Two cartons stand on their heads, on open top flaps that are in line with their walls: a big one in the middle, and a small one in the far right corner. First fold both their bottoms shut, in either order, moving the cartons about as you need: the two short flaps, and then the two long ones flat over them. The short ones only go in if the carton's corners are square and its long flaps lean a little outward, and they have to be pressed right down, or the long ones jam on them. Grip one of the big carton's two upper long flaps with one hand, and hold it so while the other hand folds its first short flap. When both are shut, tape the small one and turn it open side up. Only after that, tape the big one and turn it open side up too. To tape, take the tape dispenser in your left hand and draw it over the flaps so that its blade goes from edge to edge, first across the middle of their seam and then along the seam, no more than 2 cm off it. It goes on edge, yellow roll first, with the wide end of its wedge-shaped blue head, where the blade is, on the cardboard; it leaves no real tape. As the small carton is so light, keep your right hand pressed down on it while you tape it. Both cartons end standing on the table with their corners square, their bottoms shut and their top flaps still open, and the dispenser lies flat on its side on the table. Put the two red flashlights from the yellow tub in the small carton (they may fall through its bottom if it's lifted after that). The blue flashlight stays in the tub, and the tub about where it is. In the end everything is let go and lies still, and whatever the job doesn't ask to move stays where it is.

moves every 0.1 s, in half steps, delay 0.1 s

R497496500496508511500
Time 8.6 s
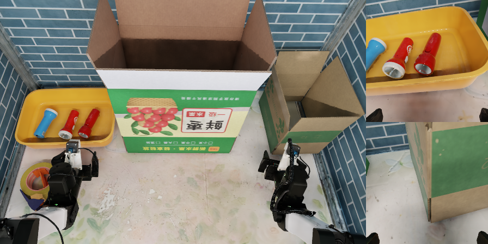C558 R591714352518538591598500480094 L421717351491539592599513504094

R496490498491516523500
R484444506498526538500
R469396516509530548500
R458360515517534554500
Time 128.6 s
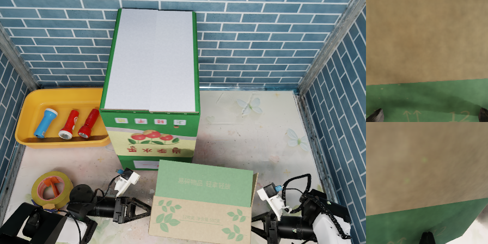C558 R550703292413548515549574546000 L486702298600502491498407465093

R483494496502496514500 L506500508573508497500
R483494499503496513500 L505500506574508498500
R483494499503496513500 L505502506574506498500
R484498500505496512500 L506504508575506500500
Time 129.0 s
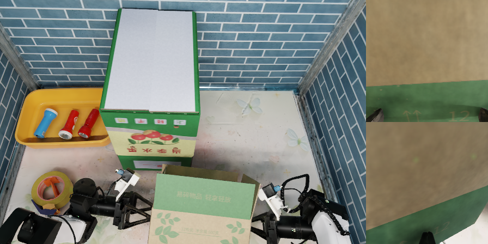C558 R550705292413548513548575546000 L486703298599504488497418443093

R484502500505498512500 L506508508575504500500
R486506502505498512500 L507510512577502501500
R487506503505498512500 L507510518579500501500
R488508505506498510500 L508512519579500501500
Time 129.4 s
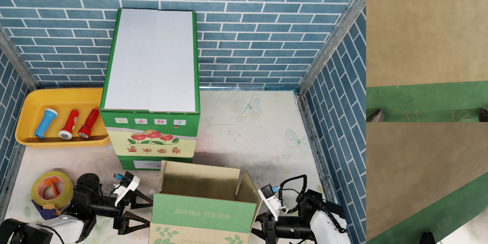C558 R550707292413548512547575546000 L486705298599508488496438422093

R488512505508498509500 L510516518579498501500
R490516506509498508500 L509526514579498501500
R491520505509498508500 L508536509579498501500
R491526505506498508500 L508544506577500501500
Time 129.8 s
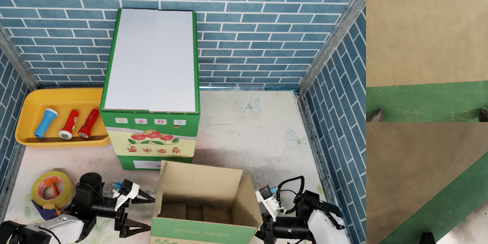C558 R550711292413548512547575547000 L486708298599512490495465407093

R491530505508498506500 L509544508577500501500
R492534506509498505500 L509536514574500501500
R495536507511498504500 L510530515571500498500
R495540507511500504500 L508534516556498498500
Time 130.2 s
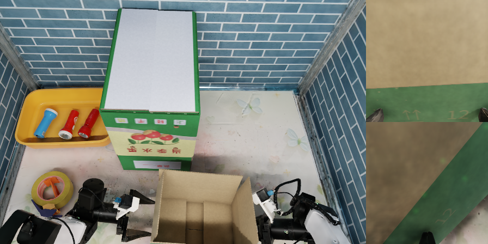C558 R550719292413548512547574547000 L486716297598516494495493400093

R498544507511500504500 L506540516543498498500
R497542505508500504500 L503540516530496498500
R500540506507500502500 L503538516523496499500
R500532503507500502500 L500534516517496499500
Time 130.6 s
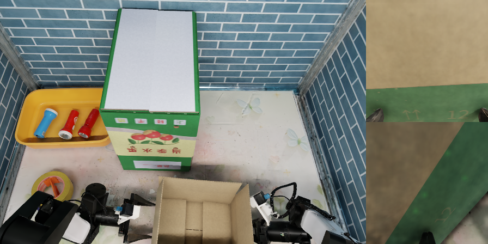C558 R550726292413548511547575547000 L486724297598517495495500400093

R500526500507500502500 L499530514514496501500
R503512500504498502500 L495520509508498501500
R506502500 L491516505504498502500
R509494505507498502500 L490506503504500499500
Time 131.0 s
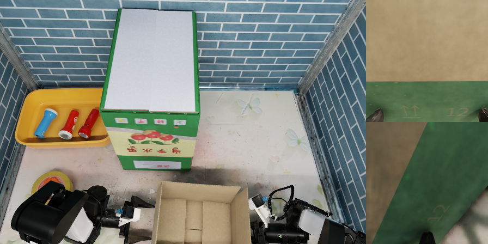C558 R550729291413547510546575547000 L486728296598518495494501400093

R513490510508500501500 L487498500506502498500
R512490511508500501500 L485494504507502496500
R508494506508500501500 L488492507510500497500
R508496504507500502500 L491492511512500498500
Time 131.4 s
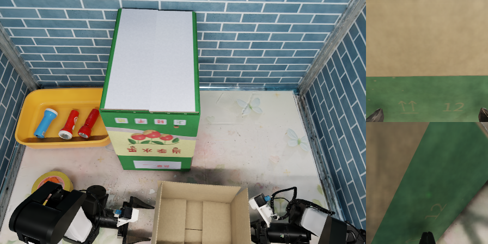C558 R551729292412547512546574548000 L484728296598517493493501400093

R507496505 L492494512512498498500
R507496505 L495496512510498499500
R504496505 L496498511509498498500
R504496505 L496498511509498498500
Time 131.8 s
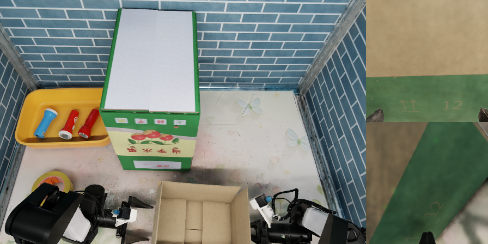C558 R552729292412546513546574549000 L484727296598517493493502400093

R504496505 L496496511509498498500
R504496505 L496498511507498499500
R503496503 L498498510507498499500
L499498508507498499500
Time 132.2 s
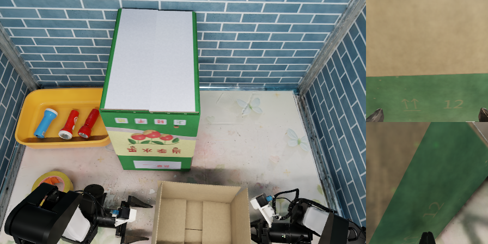C558 R552728292412546513546574550000 L483727296598516494493503400093

L501498507
L500500506
L500502503
L500504503
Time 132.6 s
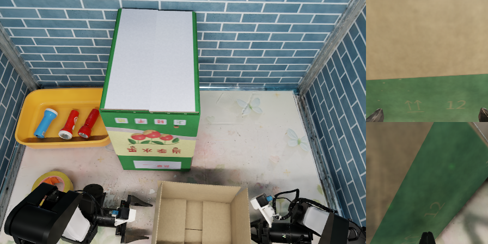C558 R552728292412546513546574550000 L483726297599516495494507400093

L501504502
hold
hold
hold
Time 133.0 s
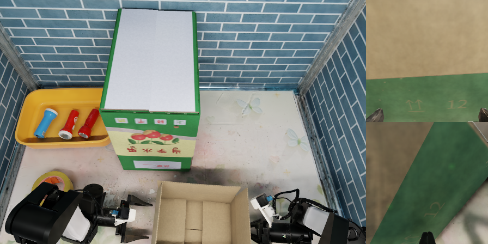C558 R552728292412546513546574550000 L483727297599516495494507400093

hold
R496500501 L505498509503492500500
R493498501 L508492516508482501500
R486498499503502503500 L511496507506480500500
R479498497504504505500 L510496494500480500500
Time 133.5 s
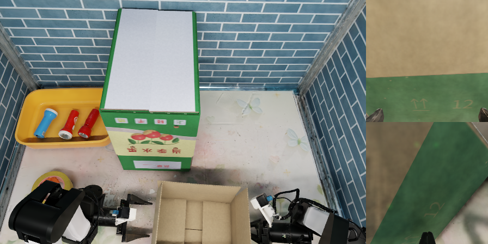C558 R552728292412546514546573550000 L484727298599516500499508400093

R476496494501504507500 L512496493499486498500
R479494497496504508500 L512492495499492498500
R486494502495504507500 L511488501503498497500
R487494500495502507500 L512490498
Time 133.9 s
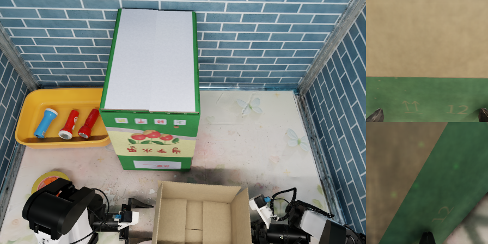C558 R550728292412545514546574549000 L485727296599516504503506400093

R485494497497500505500 L510492497502502499500
R485494494498498507500 L510494497
R485494494498498507500 L508494501
R485494492496500508500 L507494499
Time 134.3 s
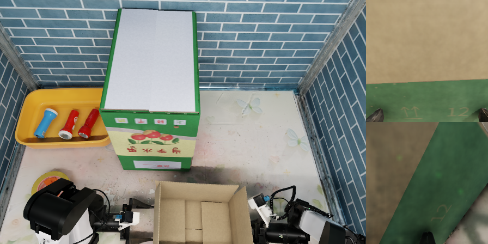C558 R550728292412546514546574549000 L486727296599516503502506400093

R485494492496500508500 L507494499
R485494492496500508500 L507494499
R485494492496500508500 L508494501
R485494492498498507500 L507494499
